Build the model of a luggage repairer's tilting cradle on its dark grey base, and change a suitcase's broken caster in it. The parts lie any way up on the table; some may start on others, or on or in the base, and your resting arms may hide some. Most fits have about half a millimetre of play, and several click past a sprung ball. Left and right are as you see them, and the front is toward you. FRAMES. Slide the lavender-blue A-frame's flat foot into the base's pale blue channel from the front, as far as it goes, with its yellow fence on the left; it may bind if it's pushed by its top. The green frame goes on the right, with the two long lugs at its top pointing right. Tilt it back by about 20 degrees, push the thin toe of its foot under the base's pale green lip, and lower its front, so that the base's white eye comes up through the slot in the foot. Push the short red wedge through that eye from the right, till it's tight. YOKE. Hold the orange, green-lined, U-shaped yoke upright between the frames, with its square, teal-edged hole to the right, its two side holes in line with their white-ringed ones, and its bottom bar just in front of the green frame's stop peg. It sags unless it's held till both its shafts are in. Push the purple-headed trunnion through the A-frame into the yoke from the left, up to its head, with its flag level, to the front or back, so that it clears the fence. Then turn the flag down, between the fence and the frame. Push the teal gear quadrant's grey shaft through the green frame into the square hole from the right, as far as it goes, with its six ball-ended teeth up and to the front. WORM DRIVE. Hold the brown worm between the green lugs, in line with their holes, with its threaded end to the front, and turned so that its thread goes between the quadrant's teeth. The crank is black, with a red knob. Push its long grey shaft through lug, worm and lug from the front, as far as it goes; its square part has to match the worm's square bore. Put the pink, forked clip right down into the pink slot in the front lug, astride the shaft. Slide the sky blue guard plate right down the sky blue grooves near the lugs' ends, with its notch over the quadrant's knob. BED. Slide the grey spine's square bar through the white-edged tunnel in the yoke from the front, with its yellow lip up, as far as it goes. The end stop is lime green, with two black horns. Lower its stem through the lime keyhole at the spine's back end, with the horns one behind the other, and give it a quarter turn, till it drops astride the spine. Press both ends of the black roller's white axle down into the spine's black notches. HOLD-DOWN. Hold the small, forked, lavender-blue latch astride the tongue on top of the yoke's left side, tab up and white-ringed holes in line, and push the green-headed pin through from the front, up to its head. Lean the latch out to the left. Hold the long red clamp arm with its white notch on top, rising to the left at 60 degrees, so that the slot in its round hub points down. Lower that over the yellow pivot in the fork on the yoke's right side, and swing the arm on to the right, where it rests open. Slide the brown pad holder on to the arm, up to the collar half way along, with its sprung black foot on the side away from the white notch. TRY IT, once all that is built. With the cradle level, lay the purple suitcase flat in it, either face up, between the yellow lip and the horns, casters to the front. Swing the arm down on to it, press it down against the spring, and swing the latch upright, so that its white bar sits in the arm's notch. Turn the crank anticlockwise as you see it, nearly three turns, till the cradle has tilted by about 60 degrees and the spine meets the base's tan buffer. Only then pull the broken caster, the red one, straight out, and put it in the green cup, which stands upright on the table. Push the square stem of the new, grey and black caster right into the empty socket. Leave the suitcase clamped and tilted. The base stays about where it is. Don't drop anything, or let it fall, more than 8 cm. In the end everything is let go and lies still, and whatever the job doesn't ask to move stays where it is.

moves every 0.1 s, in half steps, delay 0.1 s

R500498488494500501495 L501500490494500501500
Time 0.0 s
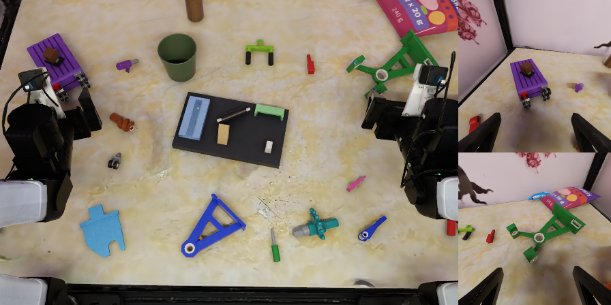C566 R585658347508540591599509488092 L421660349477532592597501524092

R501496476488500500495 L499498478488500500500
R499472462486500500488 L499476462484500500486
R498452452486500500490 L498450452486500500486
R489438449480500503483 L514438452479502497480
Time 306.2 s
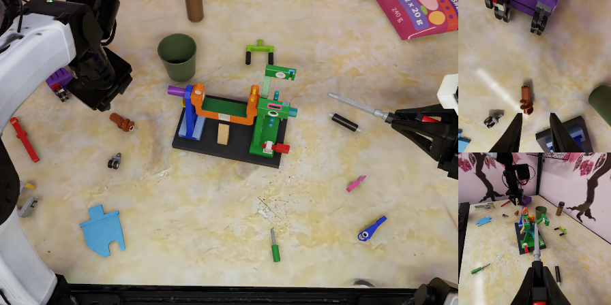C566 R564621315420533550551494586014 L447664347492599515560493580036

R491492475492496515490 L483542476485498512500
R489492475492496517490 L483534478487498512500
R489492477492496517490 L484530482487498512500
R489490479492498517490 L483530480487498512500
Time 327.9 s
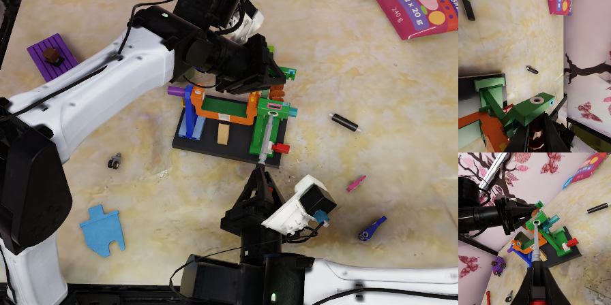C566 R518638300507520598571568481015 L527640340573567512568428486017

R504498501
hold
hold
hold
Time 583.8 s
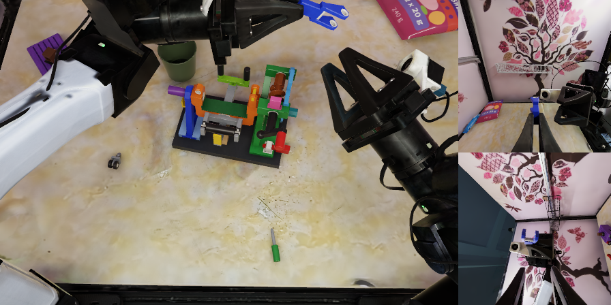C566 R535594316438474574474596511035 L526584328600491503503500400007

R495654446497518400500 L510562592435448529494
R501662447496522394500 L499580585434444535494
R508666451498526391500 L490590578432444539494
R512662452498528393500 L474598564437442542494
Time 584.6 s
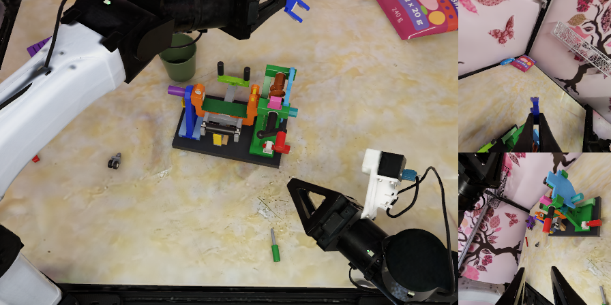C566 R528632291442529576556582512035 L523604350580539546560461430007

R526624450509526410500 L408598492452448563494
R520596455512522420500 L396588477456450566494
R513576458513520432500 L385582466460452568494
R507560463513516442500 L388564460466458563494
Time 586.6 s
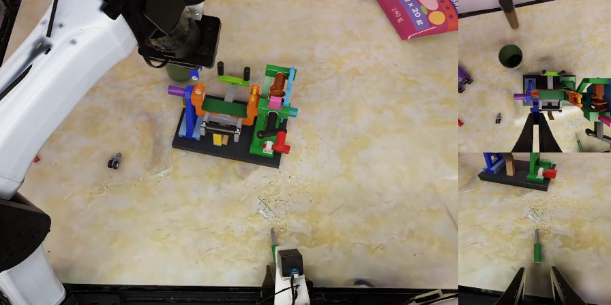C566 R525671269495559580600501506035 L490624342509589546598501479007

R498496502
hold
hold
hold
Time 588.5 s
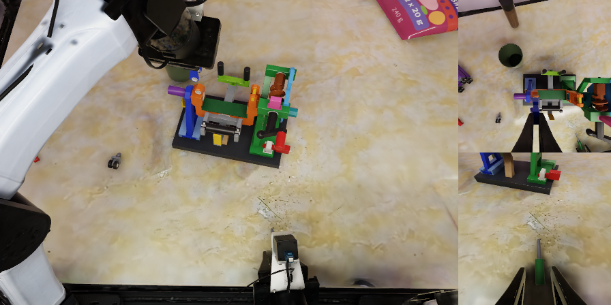C566 R524674276494558581600501507035 L490624342509589545598501479007

R502508512
R499506506
R501504506
R503504506
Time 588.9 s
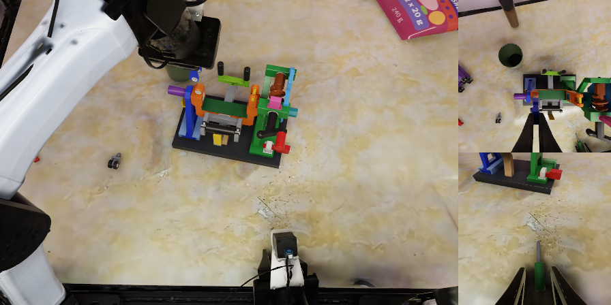C566 R524675277493558581600501507035 L490624342509589545598501479007

R505504505
R503504506
R501502504
hold
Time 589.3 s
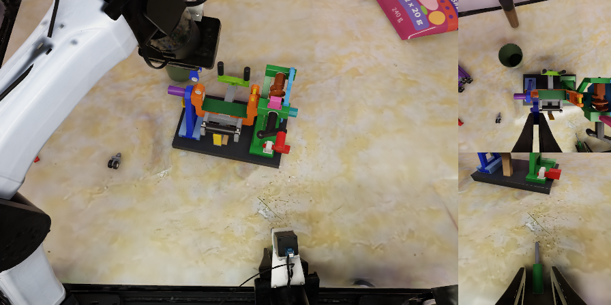C566 R525676277494558581600501507035 L490624342509589545598501479007

hold
R502500500500500500464
R502500500500500500464
R502500500500500500486
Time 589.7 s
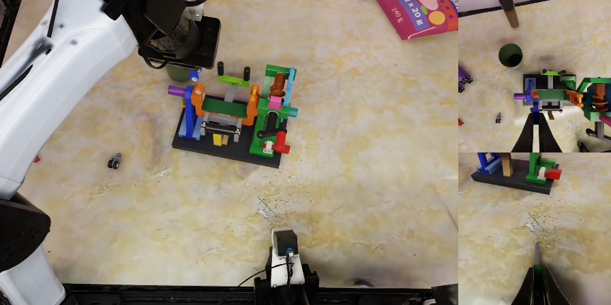C566 R525676278494558581600501507012 L490624342509589545598501479007

R500500500500500500489
R500500500500500500490
R500500500500500500490
R506480499499500496490
R512460500501500492490
R504440499499500496490
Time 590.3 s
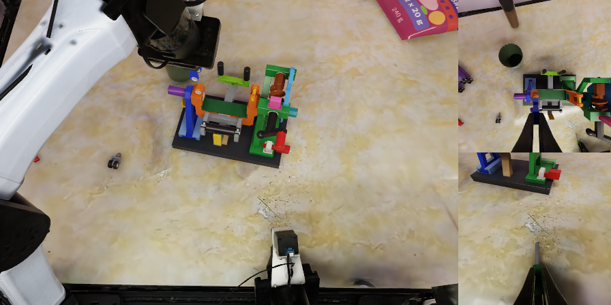C566 R525675278494558581600500507011 L490624342509589545598501479007

R492430499501500504490
R488448498
R496470499
R500486500
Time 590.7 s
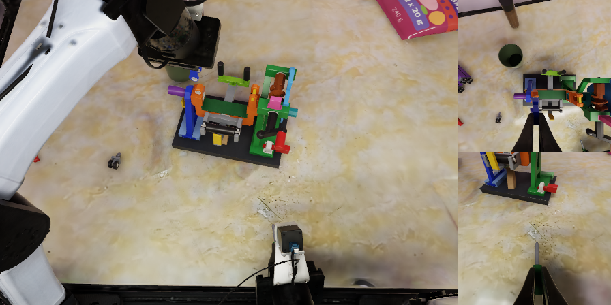C566 R525667278493558581600502507011 L490624342509589545598501479007

R498490498
R494490499
R494490499
R492490499
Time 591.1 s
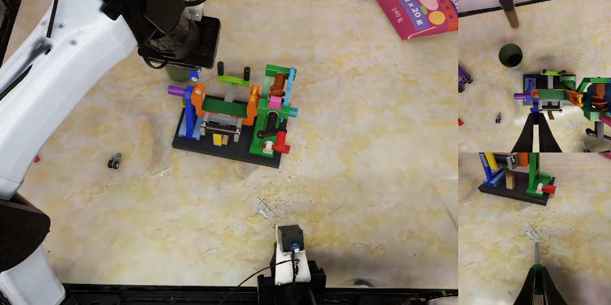C566 R525667278494558581600500507011 L490624342509589545598501479007

R494492499
R496494499
R498496500
hold
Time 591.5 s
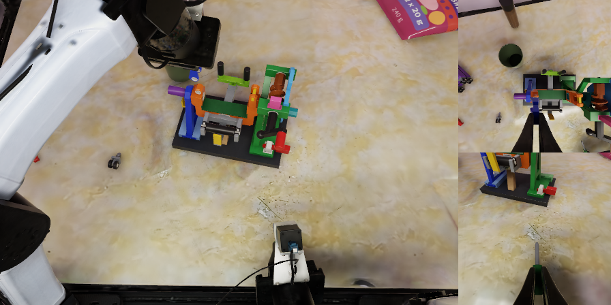C566 R525666278494558581600500507011 L490624342509589545598501479007

hold
hold
hold
R484490504499504506490 L502508504
R469480510497506510490 L505516507502500498494
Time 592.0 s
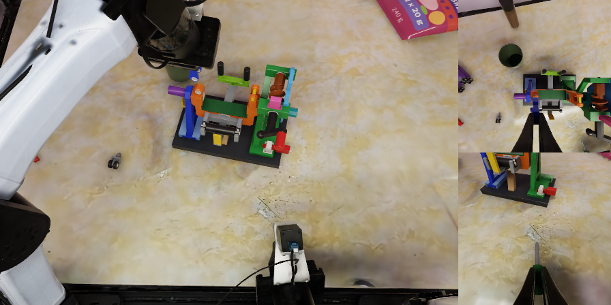C566 R524666278494558581600501507011 L490624342509589545598501479007

R445458523497512521490 L505526507
R432446533495514525490 L505528507
R421428546496516533490 L505520505504500498494
R414418555496518535490 L505512505
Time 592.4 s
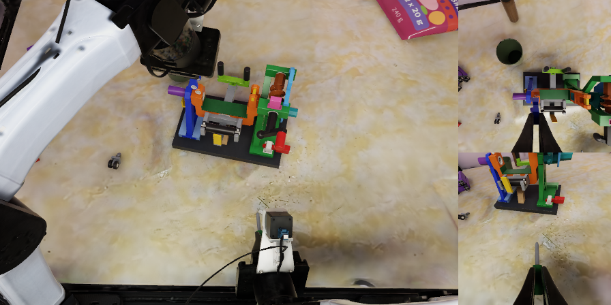C566 R515657282491557581599515500011 L489629341507590544598502479007

R412416572499518542490 L505502505
R408418584500518548490 L505498505
R404450599503520552490 L507494507
R393472611505520556490 L505494505
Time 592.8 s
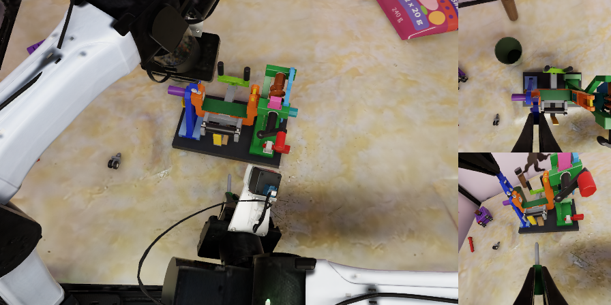C566 R503641294488553584591539488011 L489631341508589544598502479007

R401502611507518554490 L505496505
R413516608509514551490 L504496503
R434518595508510545490 L502496504
R442512584509508541490 L502498502
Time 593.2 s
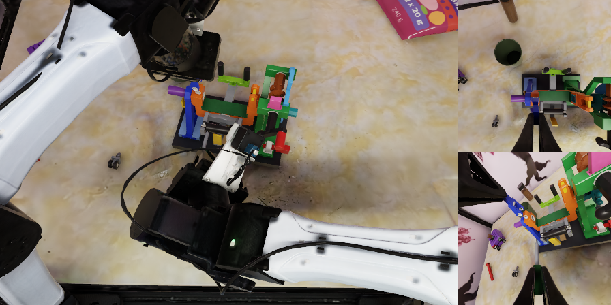C566 R494641312490547588578558478011 L489631342508589545598501479007

R454508564506504531490
R462510549505502524490
R468510530502498516490
R472510516502494512490
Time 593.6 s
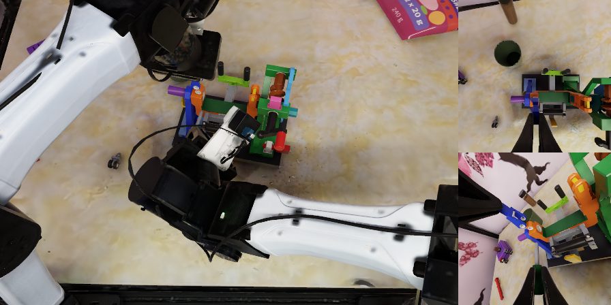C566 R491643321491542590569568475011 L490630342509589546598501479007

R473508508499492510490
R476508505499492508490
R478512505499494506490
R480512505497494504490
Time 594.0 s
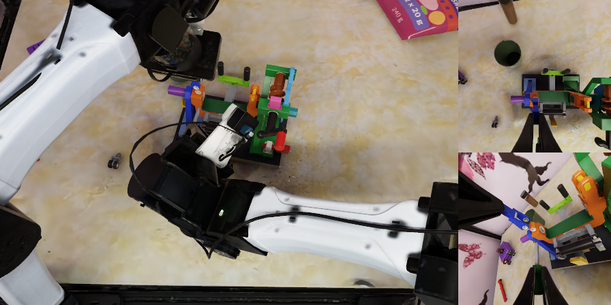C566 R490642323490541591568570476011 L490630342509589546598501479007

R484514504497494504490
R488508504
R492502501
R496500501
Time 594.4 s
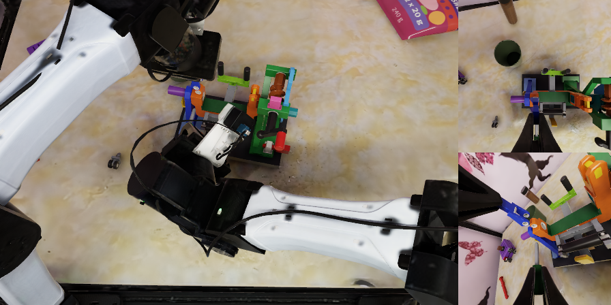C566 R488644323487542590567571477011 L490630342509589546598501479007

hold
hold
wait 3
L500504498
L502508498502500500494
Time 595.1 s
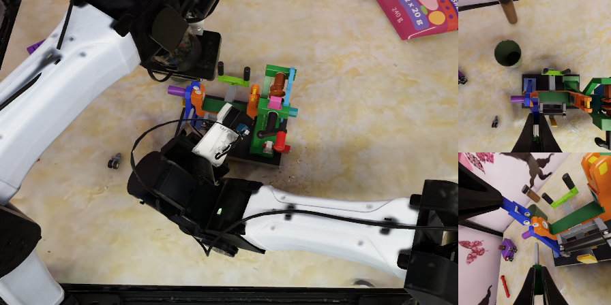C566 R488644323486542590566571477011 L490631342509589546598501479007

L502506498
hold
L502498504
L502500504
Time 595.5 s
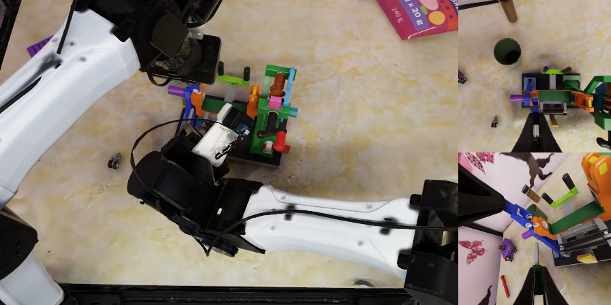C566 R488644323486542590566571477011 L490631341509588546598501479007

hold
hold
hold
hold
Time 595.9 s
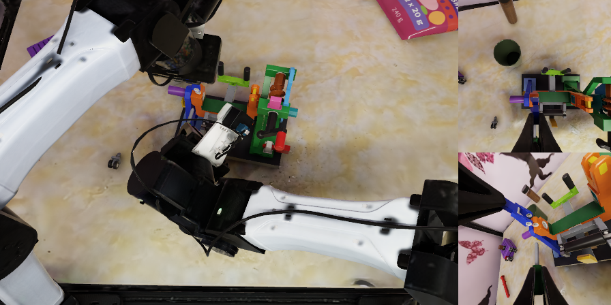C566 R488644323486542590567571477011 L490631341509588547598501479007

hold
L500500502
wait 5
L500502502
L502502504
L502504504
L502506504
L502506504
L502508504
L502508504
L502510504502500500494
L502514502
L500516502
L500516500
L500520498
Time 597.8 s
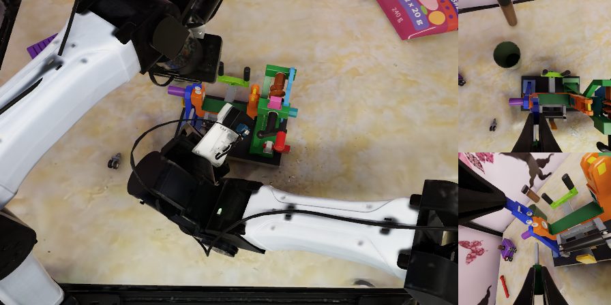C566 R488644323486542590567571477011 L490632342509587548598501479007

L497524494
L497528492
L497528492494500503494
L497528492492500503494
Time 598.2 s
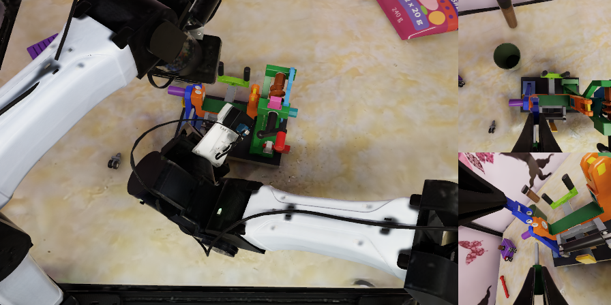C566 R488644323486542590567571477011 L490632342510586550598500479007

L497528492492500503494
L497528492492500503494
L497528492492500503494
L499528492493500505494
L500500500500500500494
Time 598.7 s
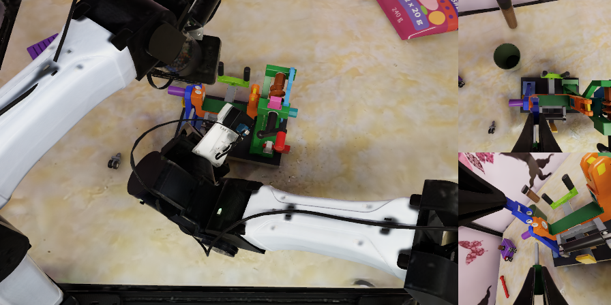C566 R488644323486542590567571477011 L490632342511586550598500479007

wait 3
L498502498496500501494
L496504499494500503494
L496502499492500503494
L498502498490502503494
L500502500490502503494
L500502500490502503494
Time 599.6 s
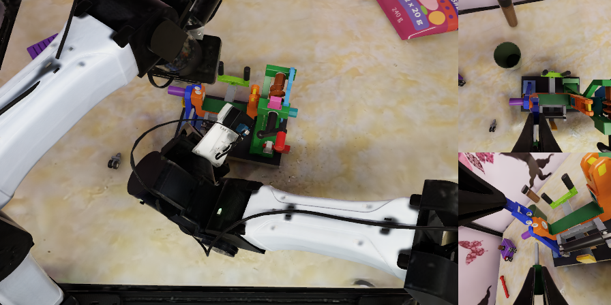C566 R488644323486542590567571477011 L490632342509587549598501479007

L500502500490502501494
L498502498490502501494
L498502498492502501494
L498502496492502499494
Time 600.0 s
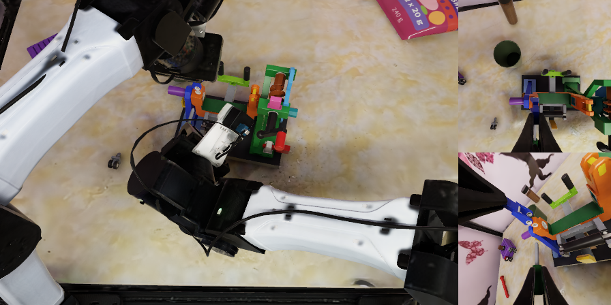C566 R488644323486542590567571477011 L490632342508588546598502479007

L501502496494502499494
L505500495
L505498495
L506498497
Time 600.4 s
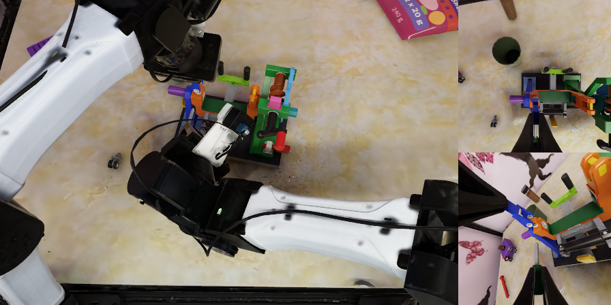C566 R488644323486542590567571477011 L490632342508590544598501480007

L506500497
L506500497
L505502495
L505502495
L505502495
L505502495
L505502495
L503504496
L502502498
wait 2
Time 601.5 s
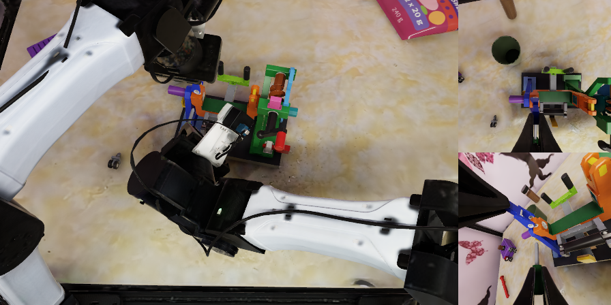C566 R488644323486542590567571477011 L490633342508590543598501479007

hold
L502498500504502499494
L502500502506502499494
L502500502508502497494
L504494499510502497494
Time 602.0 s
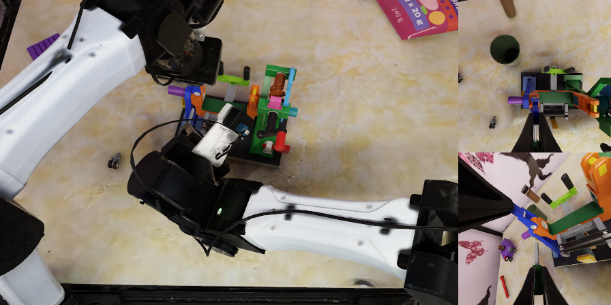C566 R488644323486542590567571477011 L490635342508590543598501479007

L504490498510502497494
L504490499510502497494
L504494498508502499494
L501498496506502499494
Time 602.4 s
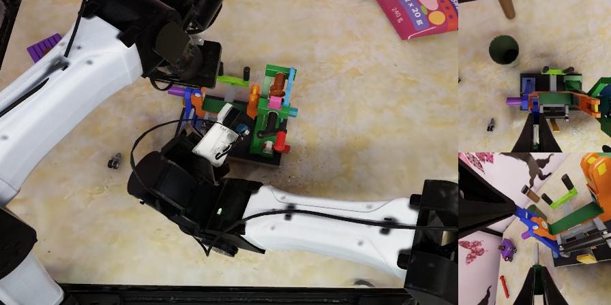C566 R488644323486542590567571477011 L490636341510589545598500479007

L501498496506502501494
L501496496
L502498498
L502496498
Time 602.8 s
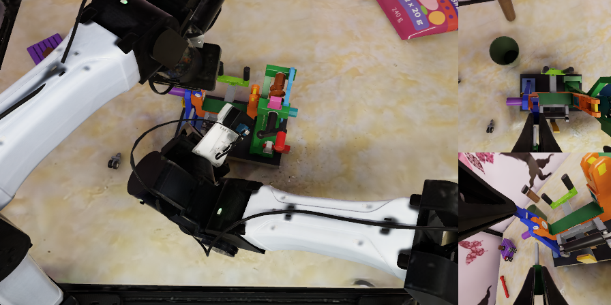C566 R488644323486542590567571477011 L490636341510588547598500479007

hold
hold
hold
hold
hold
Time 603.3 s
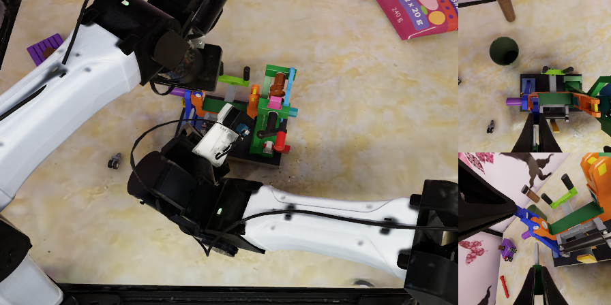C566 R488644323486542590567571477011 L490636341510587547598501478007

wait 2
R501500506
R500498514502498500490
R503498520 L496498501
R503498522 L494498503
R498500514 L494498503
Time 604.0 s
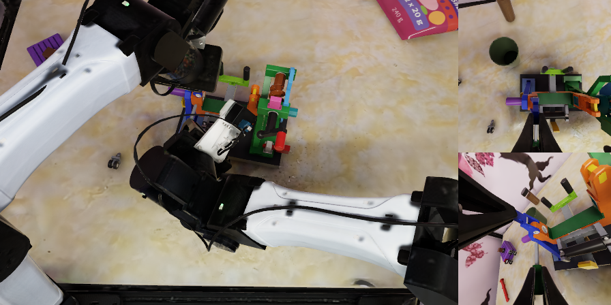C566 R489643325488541590566571477011 L490636341510587548598501478007

R495504511 L494498503
R493506507500494498490 L494498503
R493506509500494498490 L494498503
R493508507500494498490 L496498501
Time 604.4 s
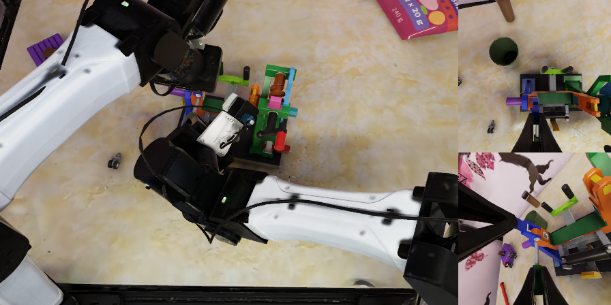C566 R490643328488540591566571477011 L490636341510587548597501478007

R495506507498494498490
R495506507
R493504505498494500490
R492504503498494500490
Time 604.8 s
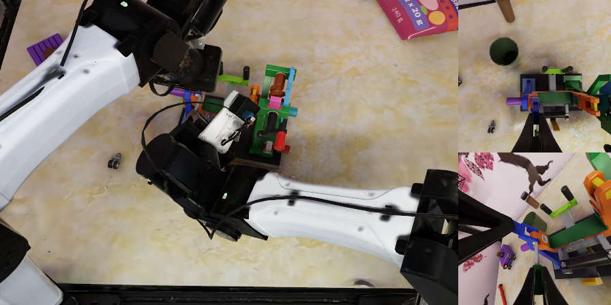C566 R491643329489540591567571476011 L490635341510587548597501477007

R490504499500494500490
R490504499500494500490
R490504499500494500490
R490504499
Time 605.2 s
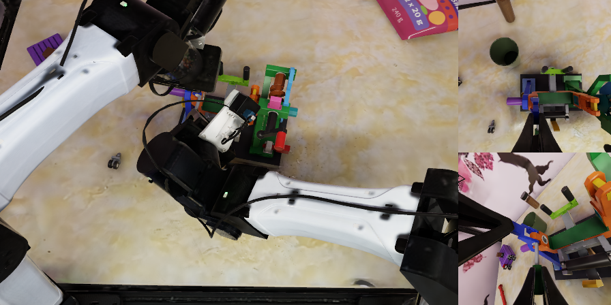C566 R491643329489540591567571477011 L490635341510587548597501477007

R492504499
R496504499
R498504498
hold
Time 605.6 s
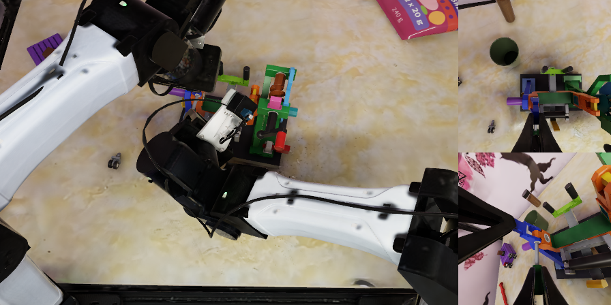C566 R489643329487540591567571478011 L490635341510587548597501477007

R502504498
R502504498
R504504498
R504504498
R504504499
R502504498
R502504500
R502504500
R502504500
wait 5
R502500502
R502500504
R502500504
R503500506
R503500506
R501500506
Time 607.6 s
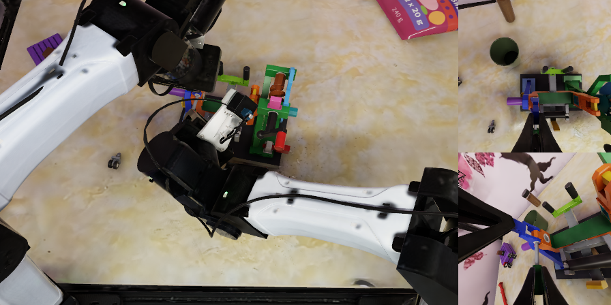C566 R490644330487541590567571478011 L490635341510587548597501478007

R501500506
R499500506
R499500508
R499498510
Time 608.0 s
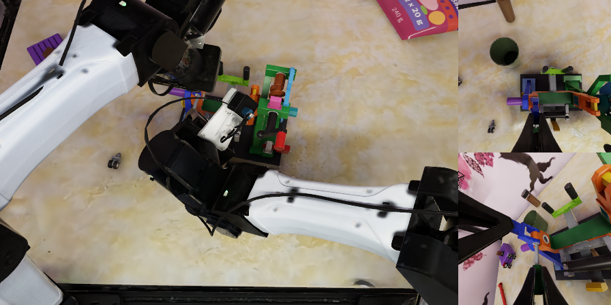C566 R490644330487541590567571478011 L490635341510587548597501478007

R501498510
R501498510
R501498510
R501500510
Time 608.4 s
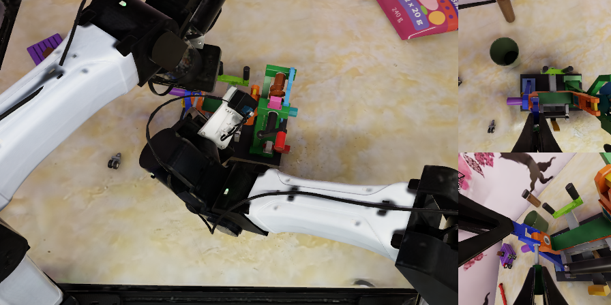C566 R490644331487541590567571478011 L490635341510587548597501478007

R501500510
R501500510
R502500512
R501500510
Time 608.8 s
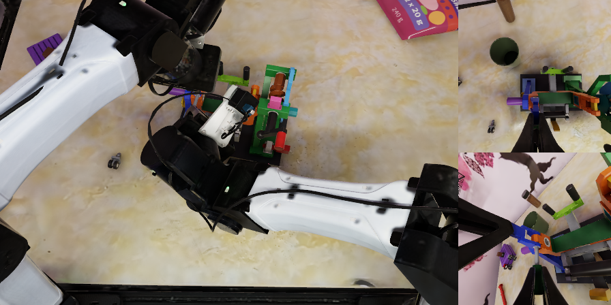C566 R490644332487540590567571478011 L490635341510587548597501478007

R501500508
R501500506
R501500506
R501498506
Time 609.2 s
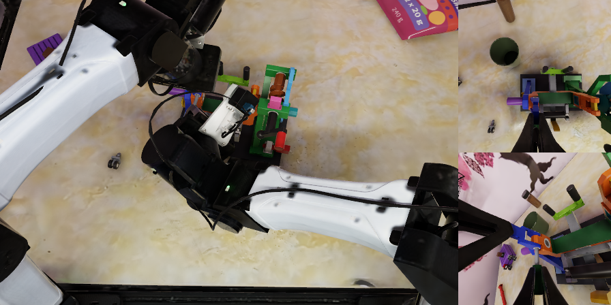C566 R490644332486540590567571478011 L490635341510587548597501478007

R501498504
R501498504
hold
hold
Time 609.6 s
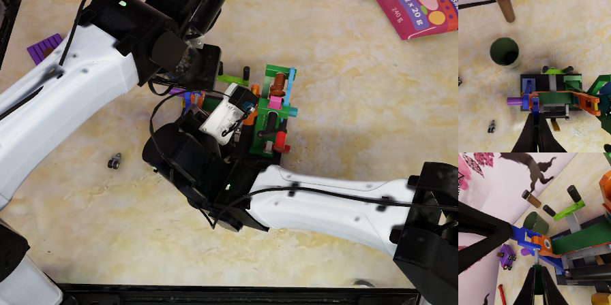C566 R490644333486541590567571478011 L490635341510587548597501478007

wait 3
R500498500
R502498504
R503498506
R505498507
R505498509
